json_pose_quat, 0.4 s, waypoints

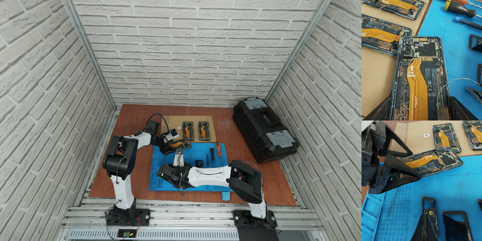R 256 77 75, 79 4 -61, 0 -100 -7, 1. L 378 110 49, 18 -71 -69, -95 -31 8, 77. Camera -123 71 894, 64 -1 -77, 1 -100 2
{"right": {"position": [0.256, 0.077, 0.075], "rotation": [0.032, -0.897, 0.017, -0.440], "gripper": 0.001}, "left": {"position": [0.378, 0.110, 0.049], "rotation": [0.261, 0.753, -0.525, 0.299], "gripper": 0.077}}

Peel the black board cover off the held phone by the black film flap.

{"right": {"position": [0.253, 0.095, 0.034], "rotation": [0.067, -0.901, 0.028, -0.427], "gripper": 0.000}, "left": {"position": [0.417, 0.114, 0.072], "rotation": [0.171, 0.836, -0.367, 0.370], "gripper": 0.036}}
